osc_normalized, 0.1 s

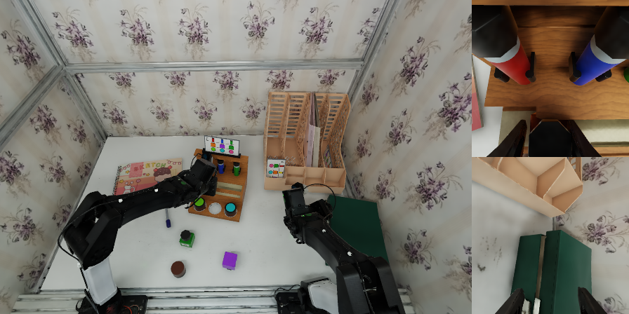R 272 -384 105, 48 -70 -52, -1 -60 80, 51. L 404 23 104, 68 -17 -72, -23 -97 1, 41. Camera -127 -76 873, 65 -1 -76, -2 -100 0

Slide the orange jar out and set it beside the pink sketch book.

[0.000, 0.000, 0.000, 0.000, 0.000, 0.000, -0.17, 0.010, 0.051, 0.000, 0.000, 0.000, 0.000, 0.10]
